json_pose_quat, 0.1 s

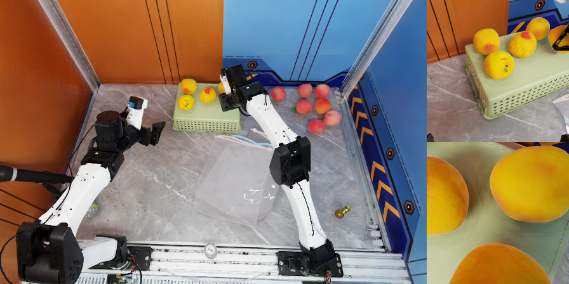R 565 -40 131, 54 24 -81, 41 -91 0, 50. L 395 218 234, 83 -39 -39, -42 -91 1, 87. Camera -99 -11 933, 51 3 -86, 3 -100 -1
{"right": {"position": [0.565, -0.040, 0.131], "rotation": [0.063, -0.930, -0.199, -0.302], "gripper": 0.050}, "left": {"position": [0.395, 0.218, 0.234], "rotation": [0.123, 0.816, -0.177, 0.537], "gripper": 0.087}}

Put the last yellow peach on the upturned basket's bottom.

{"right": {"position": [0.565, -0.031, 0.119], "rotation": [0.064, -0.928, -0.212, -0.299], "gripper": 0.046}, "left": {"rotation": [0.122, 0.816, -0.176, 0.536], "gripper": 0.088}}
